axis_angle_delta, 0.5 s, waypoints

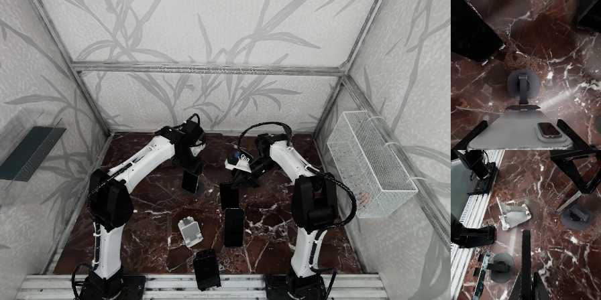R 306 -98 177, -25 74 -62, 96 10 -27, 11. L 393 68 156, 21 -12 -97, -47 -88 1, 71. Camera -116 -47 886, 64 -2 -77, 0 -100 2

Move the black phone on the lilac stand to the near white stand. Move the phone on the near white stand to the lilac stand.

right rotation: 0.44 0.51 -0.74 0.6; gripper: 0.0
left position: 0.3 -0.3 -1.7; rotation: 0.46 0.89 0.00 1.3; gripper: 5.8
